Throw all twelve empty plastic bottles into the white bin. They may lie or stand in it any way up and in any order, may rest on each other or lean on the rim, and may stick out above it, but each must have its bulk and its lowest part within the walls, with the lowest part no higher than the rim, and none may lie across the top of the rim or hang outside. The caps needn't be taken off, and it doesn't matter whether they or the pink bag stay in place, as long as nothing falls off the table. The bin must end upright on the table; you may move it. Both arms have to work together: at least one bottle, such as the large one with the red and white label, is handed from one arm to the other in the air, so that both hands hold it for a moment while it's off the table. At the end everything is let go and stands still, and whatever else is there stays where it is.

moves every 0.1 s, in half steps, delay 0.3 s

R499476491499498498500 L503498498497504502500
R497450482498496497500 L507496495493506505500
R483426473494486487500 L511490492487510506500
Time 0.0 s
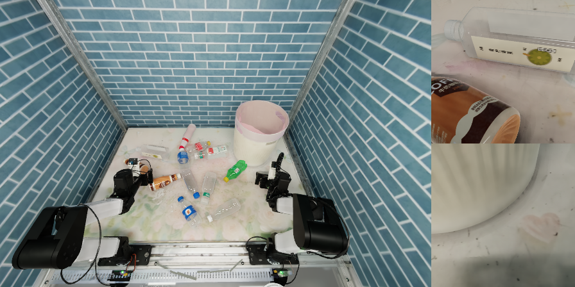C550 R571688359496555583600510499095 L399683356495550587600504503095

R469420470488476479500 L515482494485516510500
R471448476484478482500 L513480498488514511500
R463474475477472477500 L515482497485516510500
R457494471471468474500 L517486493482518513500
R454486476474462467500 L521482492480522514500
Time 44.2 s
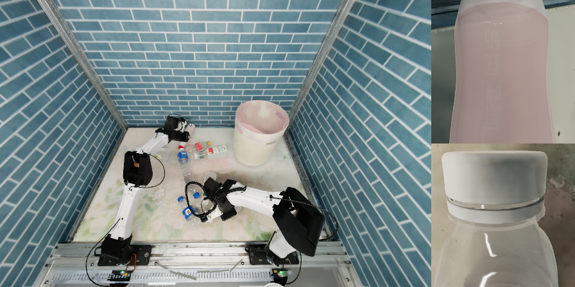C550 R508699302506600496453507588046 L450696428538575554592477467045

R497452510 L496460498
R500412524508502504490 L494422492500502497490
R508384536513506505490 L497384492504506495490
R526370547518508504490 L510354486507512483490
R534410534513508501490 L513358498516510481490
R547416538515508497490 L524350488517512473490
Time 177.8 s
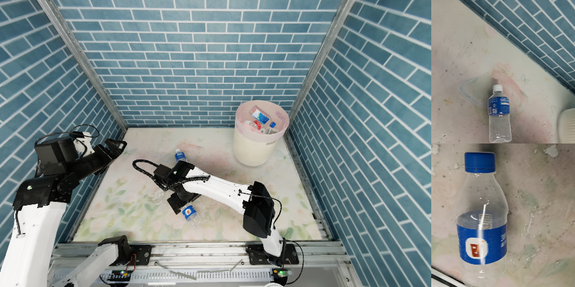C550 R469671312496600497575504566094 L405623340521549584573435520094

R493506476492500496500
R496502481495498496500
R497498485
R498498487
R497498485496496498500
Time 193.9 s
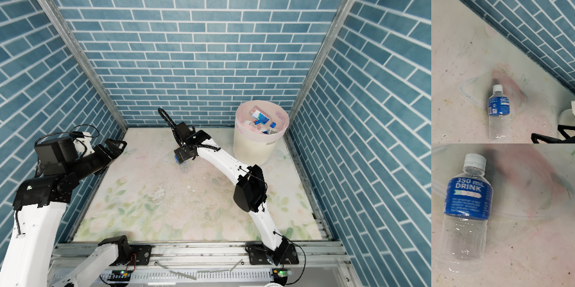C550 R464660372474587541583498556094 L405623339521549584573435520094

R463538489491508509500
R467530492493508507500
R471534491492506503500
R473538490493506500500
R473534490494504502500
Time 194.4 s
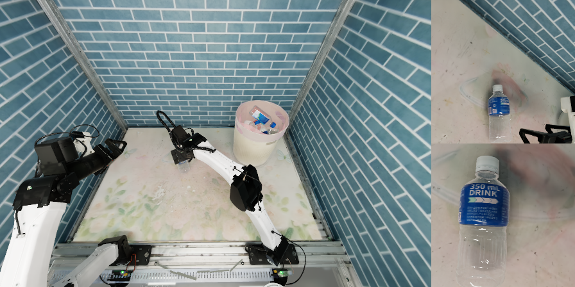C550 R459665372470587539587508549094 L405623339521549584573435520094

R473528490494504502500
R477522492
R480522492
R484520492
R484514492
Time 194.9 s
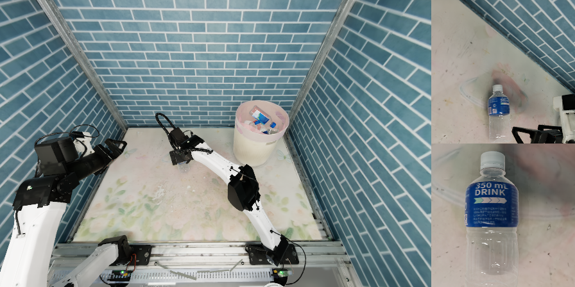C550 R457669372469587538588512545094 L405623339521549584573435520094

R486512490
R486514490
R489514491
R495512493
R503506498
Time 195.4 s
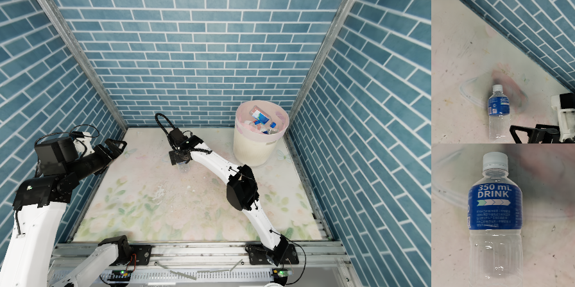C550 R456669371469587537588513545094 L405623339521549584573435520094

R507502500
R507500500
R506500501
R506498501
R504498502
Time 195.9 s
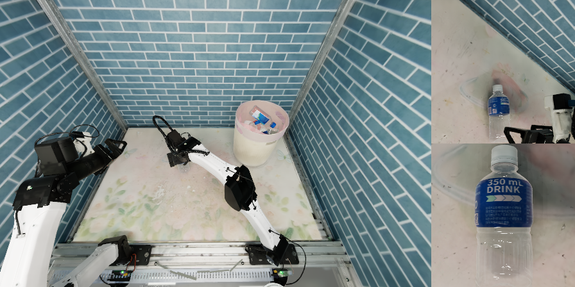C550 R454671370469588536588512546094 L405623339521549584573435520094

R504498502
R502498503
R502498503
R502498503
hold
hold
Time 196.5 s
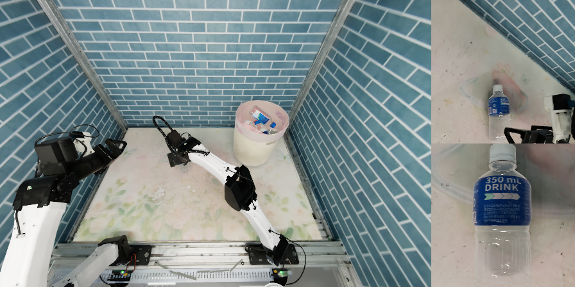C550 R455671370470588536588512546094 L405623339521549584573435520094

hold
R494516509
R486534518
R478560528
R471580535
R472580533501502502500
R474566533
R478546531505502507500
R480532531507500507500
